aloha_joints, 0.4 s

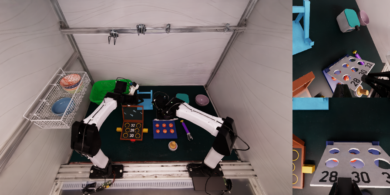R joints 47 99 88 -62 16 44, 294 -58 178, 39 2 -92, 1 -100 -2, 20. L joints -16 94 80 -34 39 -14, 381 86 242, 32 -75 -57, -43 -66 62, 0. Camera -129 57 874, 65 0 -76, -1 -100 -1
[-0.280, 1.641, 1.391, -0.591, 0.687, -0.246, 0.00, 0.824, 1.722, 1.532, -1.079, 0.276, 0.774, 0.22]

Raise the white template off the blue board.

[-0.280, 1.641, 1.391, -0.591, 0.687, -0.246, 0.00, 0.738, 1.832, 1.661, -1.002, 0.314, 0.650, 0.19]
